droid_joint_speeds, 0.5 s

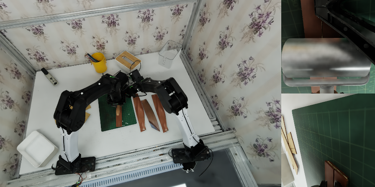R joints 30 137 90 -9 -44 45, 402 66 21, 1 80 -60, 0 -60 -80, 7. L joints -35 121 92 -62 2 -35, 316 73 48, -4 -1 -100, 0 -100 1, 22. Camera -96 -36 877, 50 -3 -86, -9 -100 -1

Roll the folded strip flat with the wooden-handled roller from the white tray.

[-0.09, -0.34, -0.15, -0.22, 0.04, 0.02, 0.92, -0.01, -0.05, 0.04, -0.03, 0.00, -0.02, 1.00]
